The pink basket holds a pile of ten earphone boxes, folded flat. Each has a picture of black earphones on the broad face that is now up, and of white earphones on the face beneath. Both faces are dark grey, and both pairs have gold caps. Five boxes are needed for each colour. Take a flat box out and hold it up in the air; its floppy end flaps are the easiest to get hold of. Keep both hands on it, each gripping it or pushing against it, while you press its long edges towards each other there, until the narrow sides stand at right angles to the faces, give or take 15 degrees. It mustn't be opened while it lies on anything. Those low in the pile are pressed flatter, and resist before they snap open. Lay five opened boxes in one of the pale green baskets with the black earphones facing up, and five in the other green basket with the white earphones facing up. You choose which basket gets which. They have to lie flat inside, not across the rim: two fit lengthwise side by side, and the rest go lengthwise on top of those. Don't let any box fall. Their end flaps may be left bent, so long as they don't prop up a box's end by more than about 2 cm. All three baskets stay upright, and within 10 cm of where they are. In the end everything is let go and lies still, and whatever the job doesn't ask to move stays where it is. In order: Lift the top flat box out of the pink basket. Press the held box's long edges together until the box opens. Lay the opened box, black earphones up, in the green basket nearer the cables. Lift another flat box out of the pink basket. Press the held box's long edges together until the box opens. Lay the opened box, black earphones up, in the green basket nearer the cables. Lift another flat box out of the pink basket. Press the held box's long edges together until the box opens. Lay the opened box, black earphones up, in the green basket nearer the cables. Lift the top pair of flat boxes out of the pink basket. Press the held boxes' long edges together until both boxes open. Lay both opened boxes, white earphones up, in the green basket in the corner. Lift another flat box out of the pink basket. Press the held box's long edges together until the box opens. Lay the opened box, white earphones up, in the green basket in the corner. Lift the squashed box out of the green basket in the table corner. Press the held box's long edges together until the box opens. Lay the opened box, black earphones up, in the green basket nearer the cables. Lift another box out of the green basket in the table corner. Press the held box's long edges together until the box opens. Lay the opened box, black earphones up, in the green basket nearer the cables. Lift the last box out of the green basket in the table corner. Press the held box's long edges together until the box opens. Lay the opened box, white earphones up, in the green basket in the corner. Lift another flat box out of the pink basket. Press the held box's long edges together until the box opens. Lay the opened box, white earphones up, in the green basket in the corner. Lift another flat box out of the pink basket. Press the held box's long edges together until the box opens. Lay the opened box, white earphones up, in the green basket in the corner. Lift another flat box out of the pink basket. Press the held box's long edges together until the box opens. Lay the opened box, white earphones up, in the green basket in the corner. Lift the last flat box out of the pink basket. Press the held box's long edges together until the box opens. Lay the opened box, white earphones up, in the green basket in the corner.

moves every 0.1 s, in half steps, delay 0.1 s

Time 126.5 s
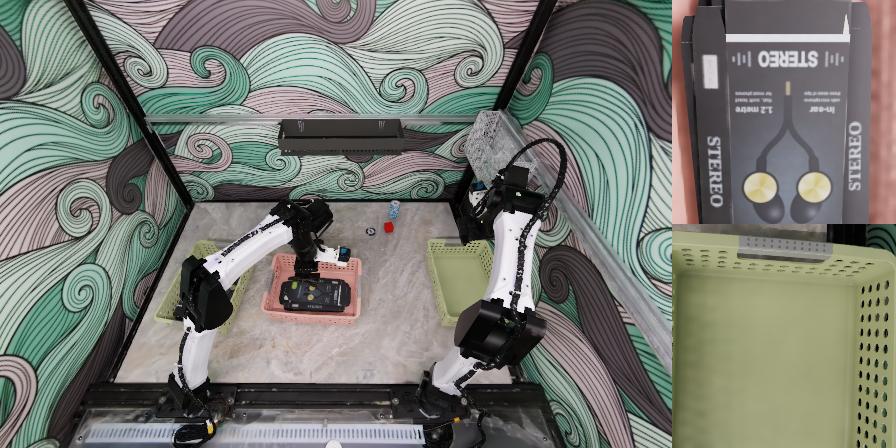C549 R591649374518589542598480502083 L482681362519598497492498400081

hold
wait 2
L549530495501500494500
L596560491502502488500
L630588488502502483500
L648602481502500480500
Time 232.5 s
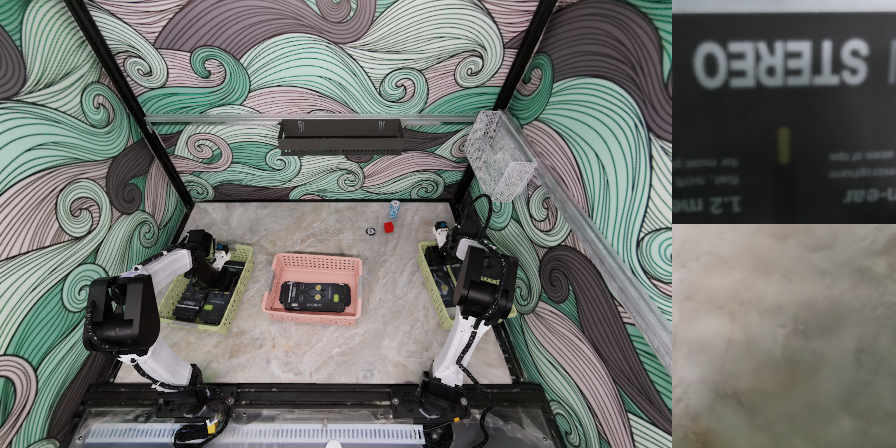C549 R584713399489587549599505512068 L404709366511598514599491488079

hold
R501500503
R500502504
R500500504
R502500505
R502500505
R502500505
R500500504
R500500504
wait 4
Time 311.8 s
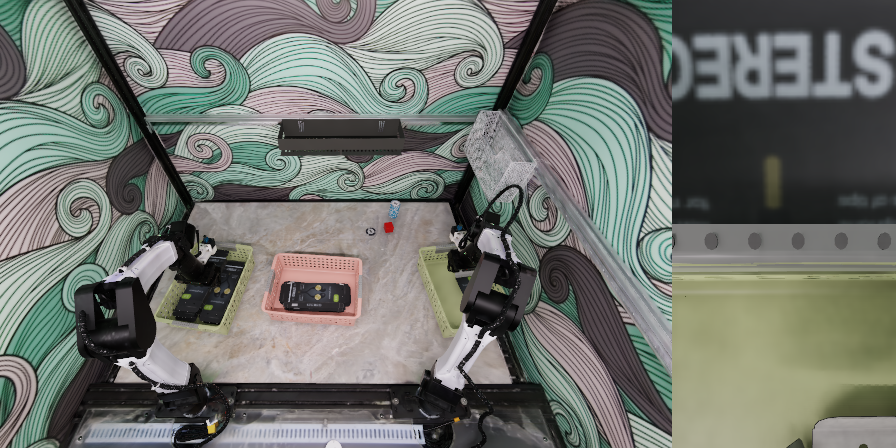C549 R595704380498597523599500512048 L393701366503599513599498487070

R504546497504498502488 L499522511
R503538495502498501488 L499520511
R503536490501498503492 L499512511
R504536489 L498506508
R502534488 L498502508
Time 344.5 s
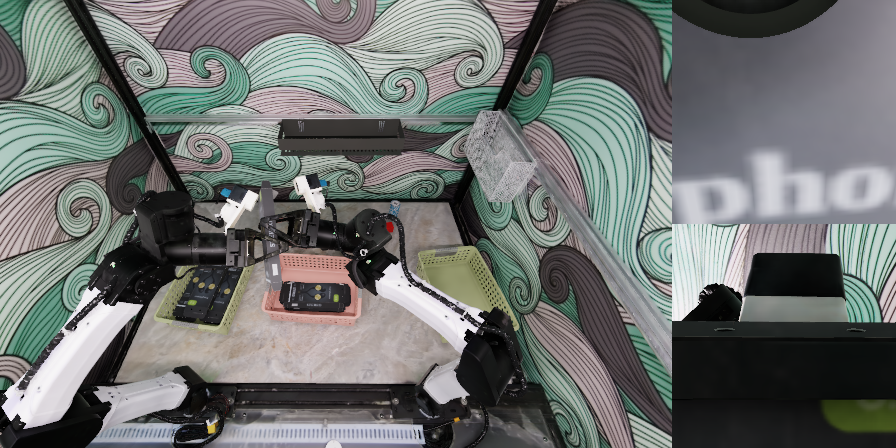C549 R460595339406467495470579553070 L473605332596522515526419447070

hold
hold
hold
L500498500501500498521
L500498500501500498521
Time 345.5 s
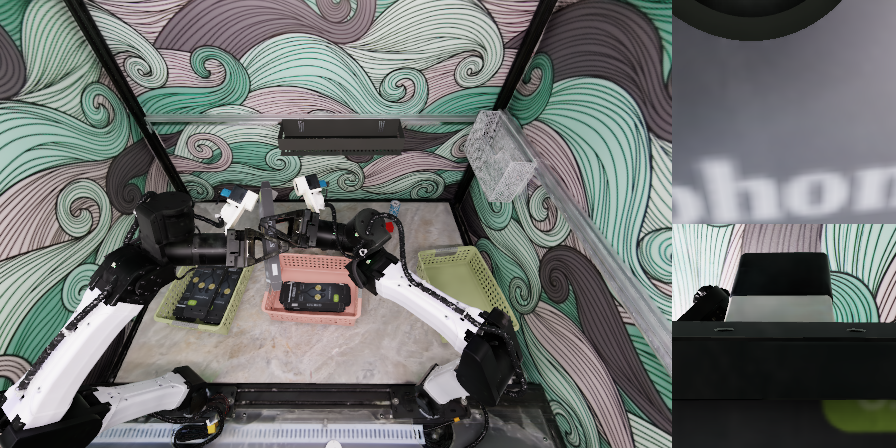C549 R459596339405468495470580552071 L473605332597521515526419447090

R504498497
hold
hold
R502498496
R501496498
R501496498
R501496498
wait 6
R526504507 L488498498
R551508515 L475494495
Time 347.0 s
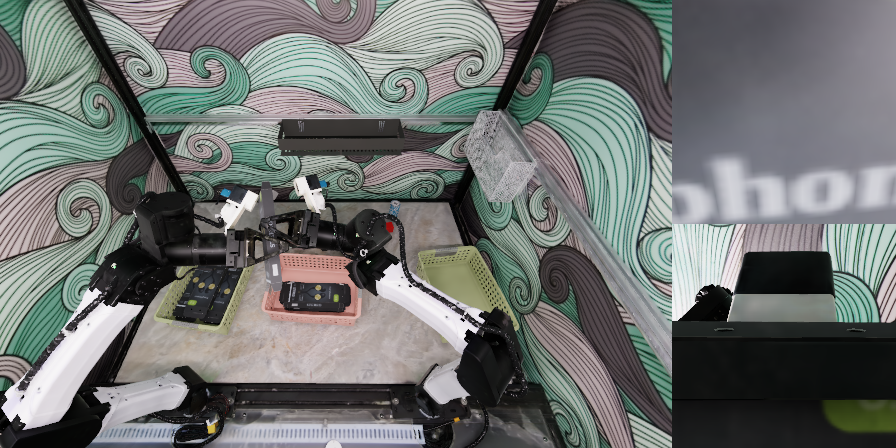C549 R460596339405468495470580552071 L473605331597521515525419447090

R571516525500502500500 L464494494
R578516536501506498500 L460494489
R571524558503518495500 L466498488500506504500
R564534579503532490500 L470498488501506507500
R566552607505550482500 L482510504505506512500
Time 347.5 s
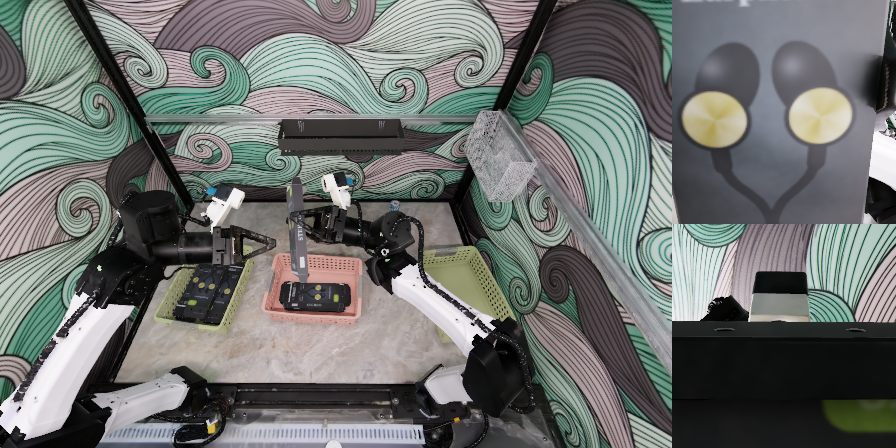C549 R473598346405468502475579555071 L467604333596520518527420447090

R567570631505564475500 L496526520506506517500
R579586642503574465500 L512552545511506526500
R586600646500578459500 L523570561513506535500
R601614636498578451500 L527582567519506540500
R611622625497576443500 L528588568523506545500
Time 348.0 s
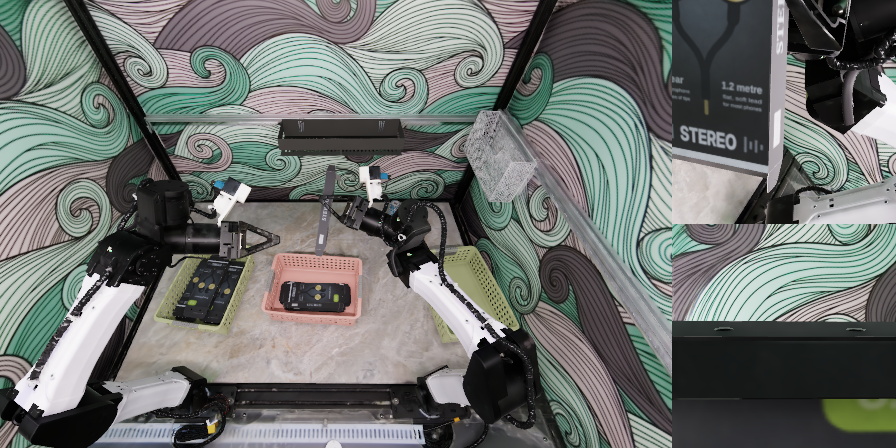C549 R489608368410481538510577563071 L468609340594530517534427441090

R625632605494570437500 L530594562526510549500
R631636590489566432500 L526596560527514549500
R639638570485560428500 L524600556527518551500
R643638556482554426500 L520604550526520553500
R649634546478548424500 L518606542526524553500
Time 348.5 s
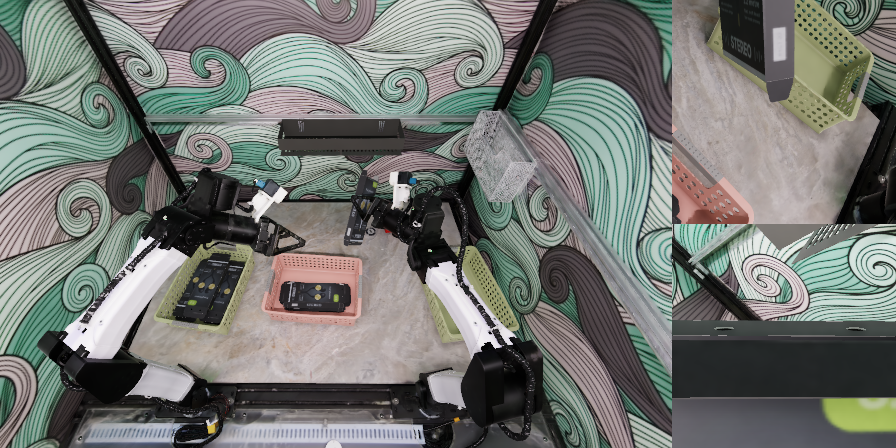C549 R513628387433511573560565546071 L475627353584552517547447429090

R654626540475542425500 L515608536525528555500
R657616534470536426500 L510606531523530554500
R660606533466530429500 L510606528521534553500
R661606523460524432500 L505604519518536551500
R663610508454520434500 L503604515515538552500
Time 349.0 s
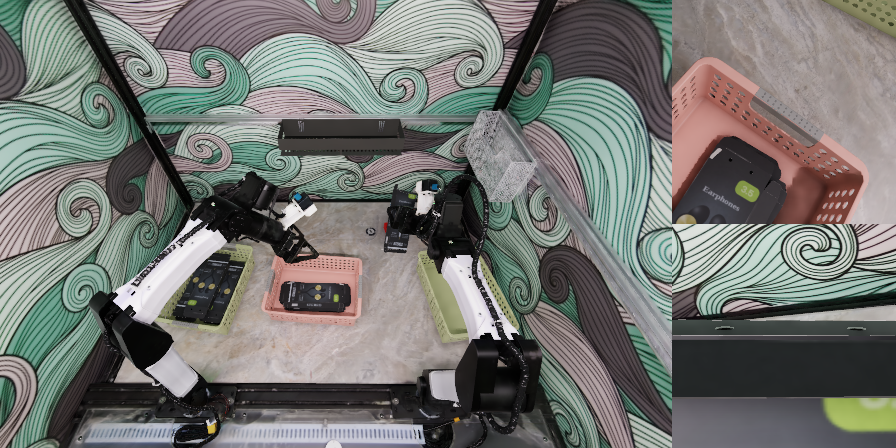C549 R543647394467543584592536517071 L480646361568572513545473415090

R660612483448514437500 L500602509513540551500
R657610468444508440500 L497600505511542550500
R653608450439502446500 L493598501510544549500
R649606436434498450500 L491596500507546550500
R640606420430494457500 L489594496505548549500
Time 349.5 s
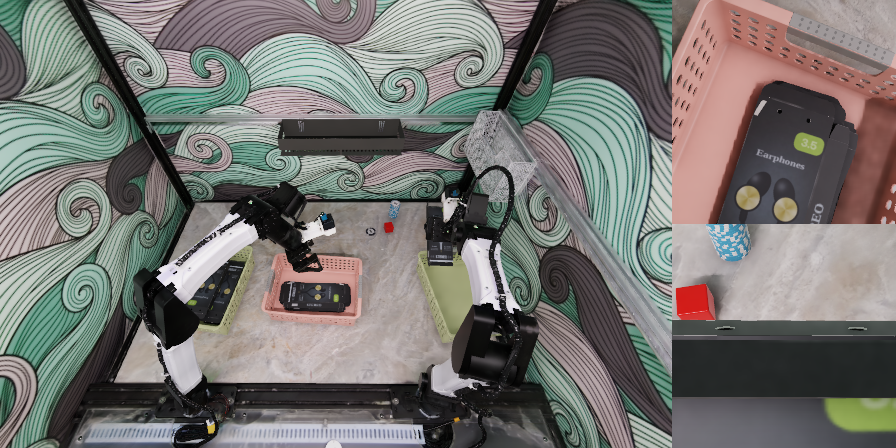C549 R575664392498572570600503500071 L483664365549587507528492404090

R632606406427490462500 L486594492503548548500
R620610390424486472500 L480594487501550548500
R612610384423482478500 L478590486499550547500
R570580411442484489500 L480562487497538535500
R531550444462486495500 L479538484495524525500
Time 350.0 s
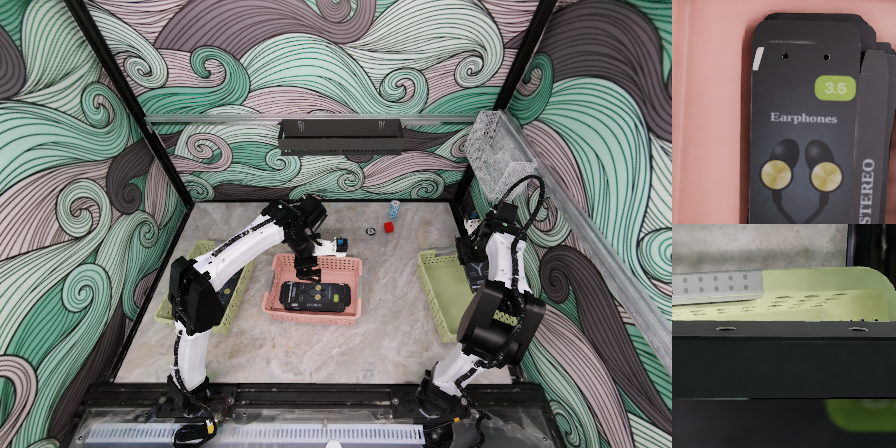C549 R602682376515592537598482504071 L484680366528596502501502400090

R504522472479490500500 L479516484493514517500
R494514485487492502500 L482508483493508512500
R494512490488494505500 L485508482491504511500
R494512490490496506500 L486510481490504510500
R495512493491498504500 L489510483490502510500
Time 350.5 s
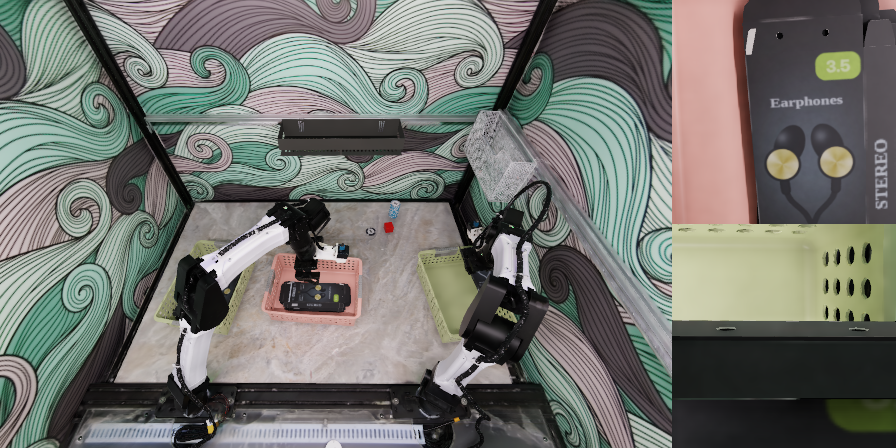C549 R605685371516594529597480511071 L482682366523597502494503400090

R497512494493500505500 L492510486492502507500
R497510496 L494510490493500505500
L495506493
L497504496
hold
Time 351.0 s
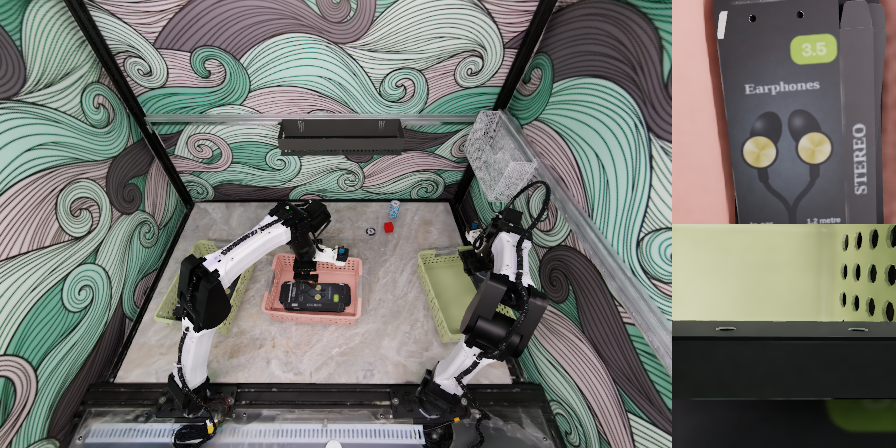C549 R604686370514596525598482512071 L481683364520598498493499400090

hold
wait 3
R499526502 L549530502499496493494
R501554503 L598558501500492488494
R499582502 L632582500498490483500
R500596500 L649588503500486479500
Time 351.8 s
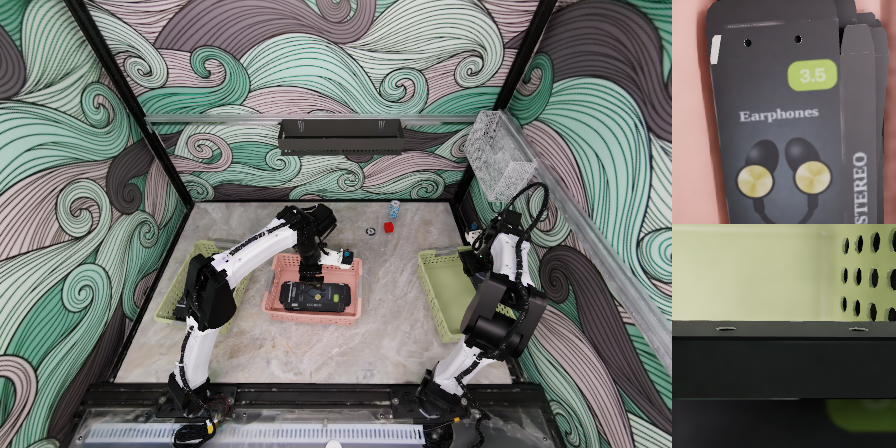C549 R604690370514596525598482512071 L487690363520598496493498400085

R502592505 L622578510503486479500
R504582509506500497500 L597566519504486480500
R506570510507500495500 L565552520505488482500
R504562509506500497500 L540548518503490486500
R506550510506500497500 L523538513503494490500
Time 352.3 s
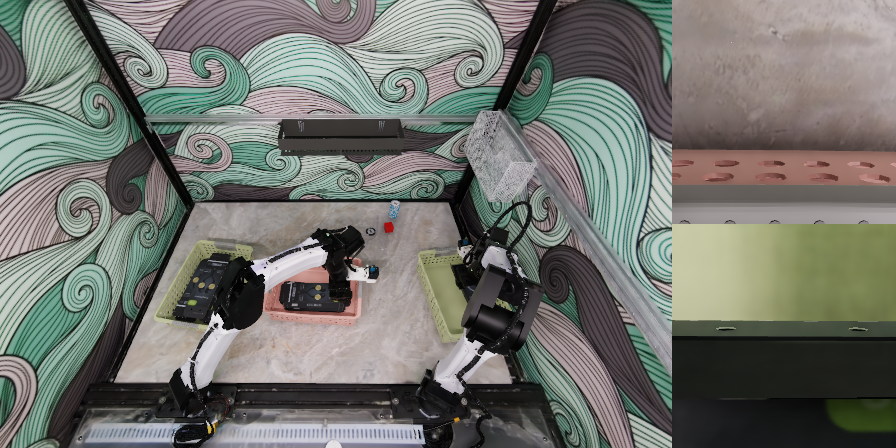C549 R603706369513596524598484512071 L506707362526597497497497400085

R505544507505500498500 L511532509502496492500
R503530504 L505526507501496494500
R500520500 L502522505500496496500
R498514499 L504510505500496496500
R497512496 L507504504500496496500
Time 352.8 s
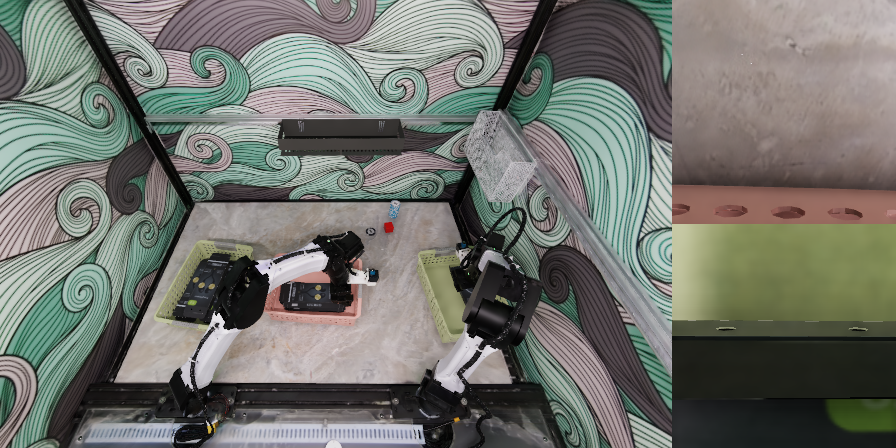C549 R604711371515595526598482512071 L506713363527596498498498400085

R495514493 L505502503
R495514493 L504504502
R495512493 L502504501
R497506496 L502504501
hold
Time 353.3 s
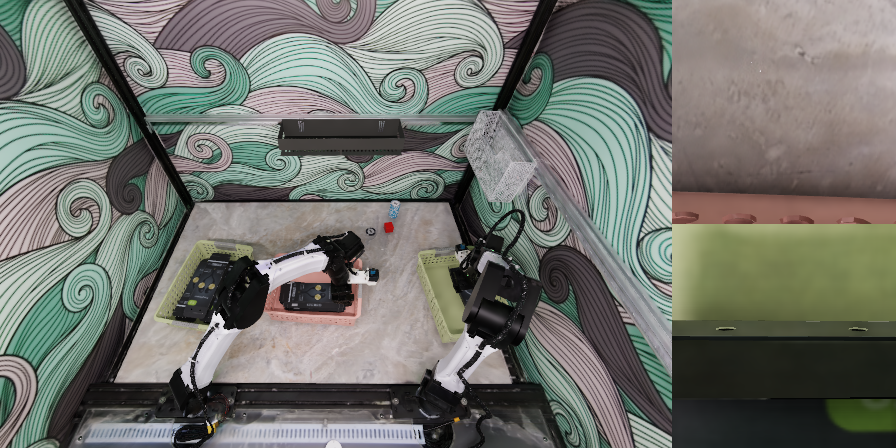C549 R604712370514596526598482512070 L507713363528596498498499400085

hold
hold
hold
hold
hold
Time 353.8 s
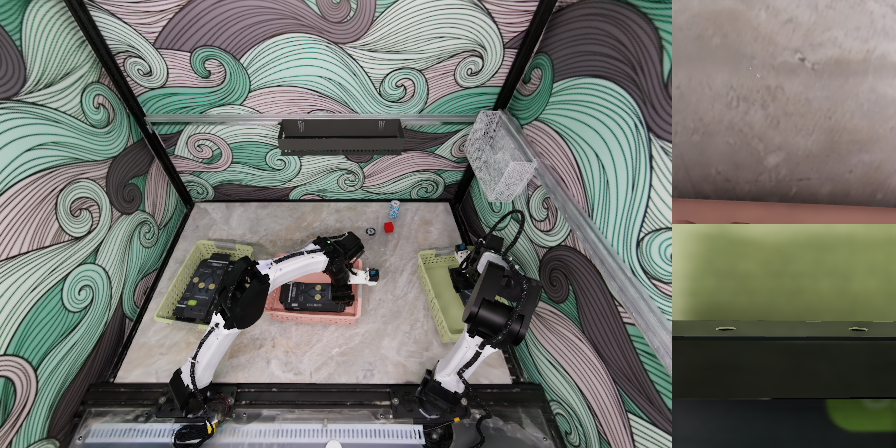C549 R604713370514595526598482512070 L507714363529596498499498400085

L499502502
L499504502
L499504502
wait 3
R500500500500500500514 L497502501500500500469
R501500498500500500509 L497502501500500500469
L497502501500500500484
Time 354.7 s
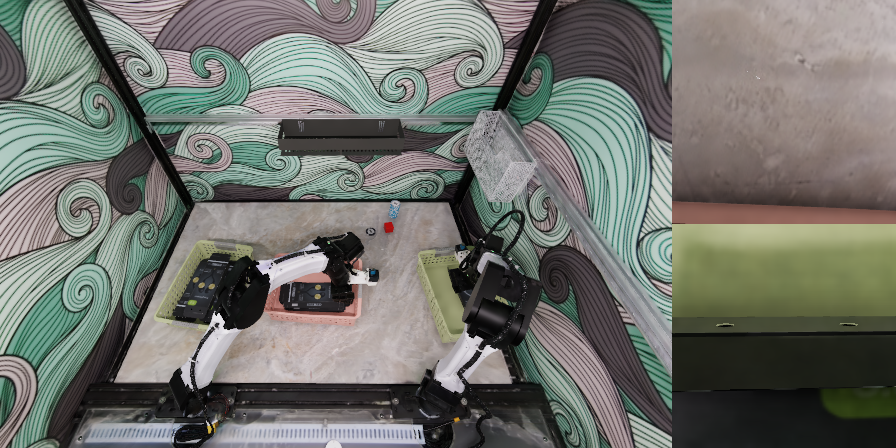C549 R604713370514595526598482512078 L507714363529596498499498400064

hold
hold
hold
L499500502500500500506
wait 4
L498494504
L498488508
L504488514
L512488520
L519490520
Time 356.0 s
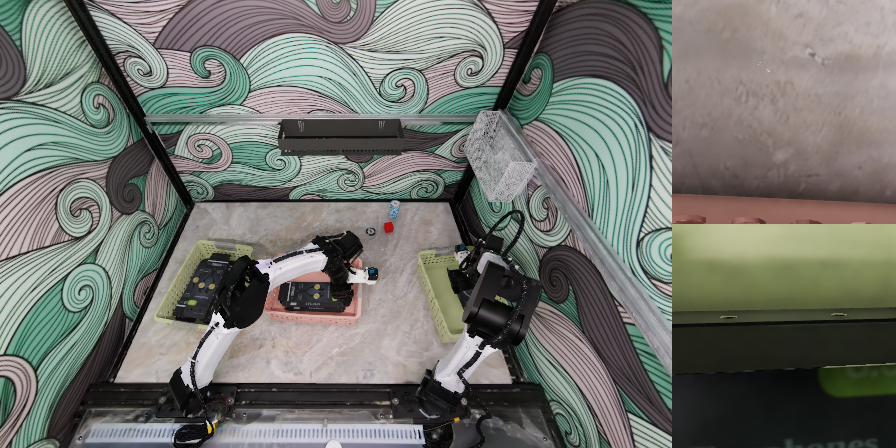C549 R603713370514596526598483512080 L507713364530595498500498400058

L520498513
L513500505
L507498499
L506496497
L505494498
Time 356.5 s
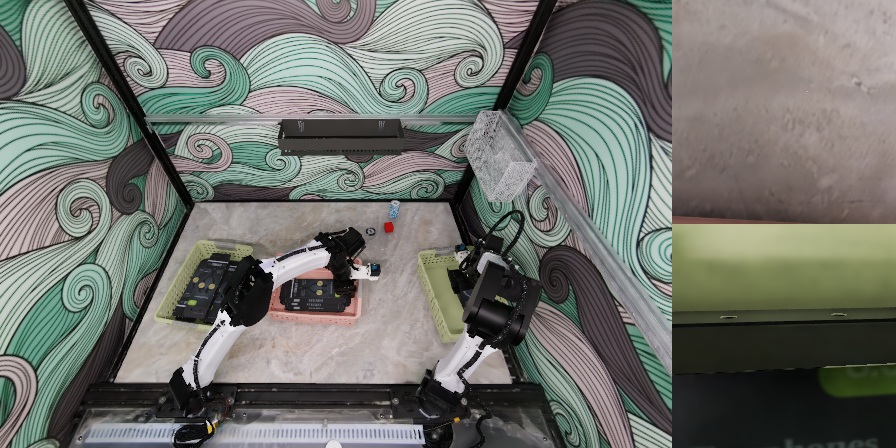C549 R603713370514596526598483512080 L509714367530595498501498400058

L507494499
L507492499
L507494499
L506498497
L504502497
